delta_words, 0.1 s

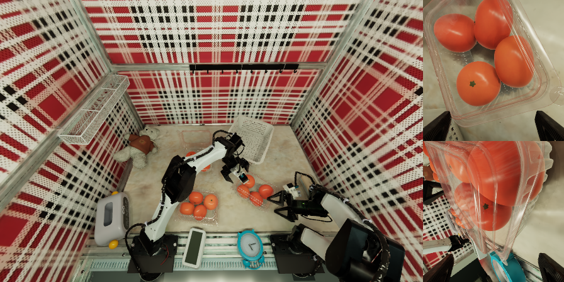R 288 711 195, -77 60 22, 51 79 -34, 94. L 144 704 342, 48 84 -26, -82 32 -48, 94. Camera 796, 0 77 64, 100 0 0

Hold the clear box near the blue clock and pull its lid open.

R left 2 up 3 away 4 tipaway 1 tipleft 1 L right 2 up 6 near 1 tipaway 1 tipright 1
